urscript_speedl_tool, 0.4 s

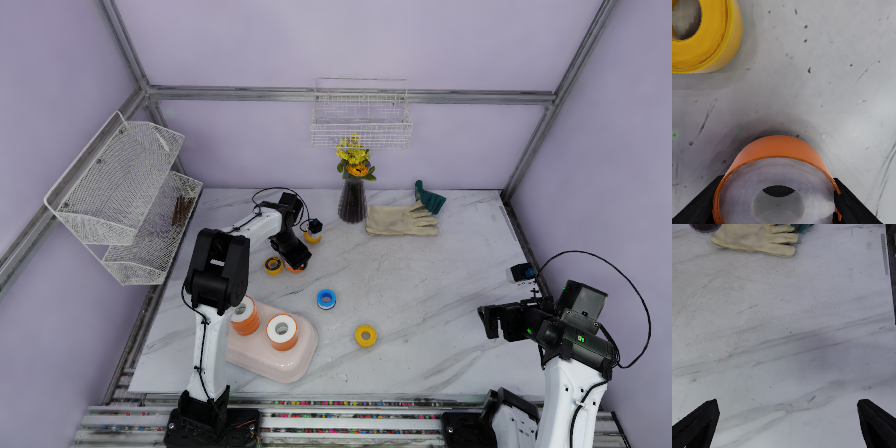R 373 690 342, -11 71 69, 99 0 16, 95. L -119 854 585, 15 98 11, 66 -1 -75, 67. Camera 880, 0 76 65, 100 0 0

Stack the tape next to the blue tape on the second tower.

speedl(in_tool([0.000, 0.000, 0.000, 0.00, 0.00, 0.00]), a=5) # right
rq_move(0) # right
speedl(in_tool([0.006, 0.083, -0.206, 0.00, 0.00, 0.00]), a=5) # left
rq_move(100) # left
